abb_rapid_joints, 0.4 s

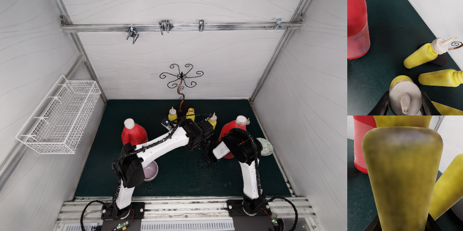R joints 30 123 43 71 -41 -24, 353 18 82, 33 94 -11, 90 -28 32, 49. L joints -59 112 109 -83 -50 -114, 307 45 228, 68 35 -65, 68 -63 37, 42. Camera -134 61 880, 64 -1 -76, -2 -100 0
T_ROB_R: MoveAbsJ [29.7,122.5,43.3,70.8,-41.2,-24.5], vmax, fine, tool0;
T_ROB_R: g_MoveTo 49.3;
T_ROB_L: MoveAbsJ [-58.9,112.4,109.1,-82.9,-49.8,-113.8], vmax, fine, tool0;
T_ROB_L: g_MoveTo 42.3;

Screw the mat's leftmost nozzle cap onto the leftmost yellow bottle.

T_ROB_R: MoveAbsJ [29.7,122.5,43.3,70.8,-41.1,-24.4], vmax, fine, tool0;
T_ROB_R: g_MoveTo 43.8;
T_ROB_L: MoveAbsJ [-57.9,112.8,104.0,-76.9,-49.6,-112.2], vmax, fine, tool0;
T_ROB_L: g_MoveTo 39.4;
